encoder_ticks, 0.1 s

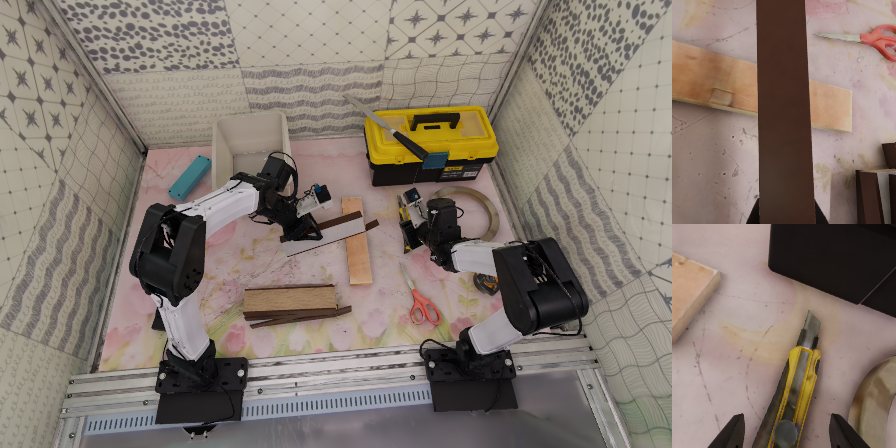R joints 13 87 29 20 -3 -14, 366 -217 67, 75 21 -63, 39 -91 16, 52. L joints -26 109 76 -41 38 41, 314 40 106, -8 -67 -74, -94 -20 28, 22. Camera -158 9 920, 52 -2 -85, -4 -100 0
2195,3042,2382,2271,2018,1883,52,1756,3283,2911,1580,2482,2515,22

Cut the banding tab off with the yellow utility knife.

2225,3074,2417,2226,2095,2000,51,1768,3277,2882,1657,2432,2561,0
